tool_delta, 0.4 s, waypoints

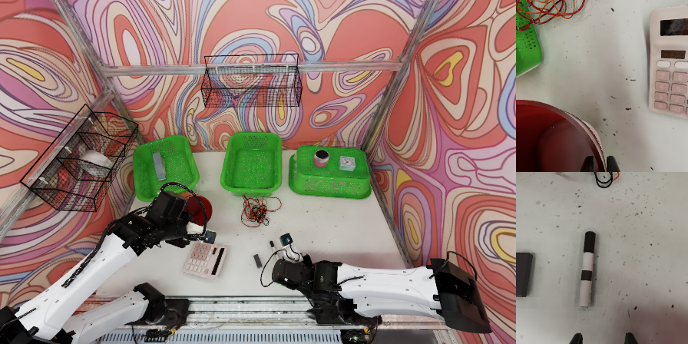R 77 780 263, -22 75 62, 93 -4 38, 27. L -236 678 342, 21 85 47, -26 52 -81, 7. Camera 853, -3 76 65, 100 3 0

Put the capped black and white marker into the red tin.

R508485512498506506499 L515484513514488521493
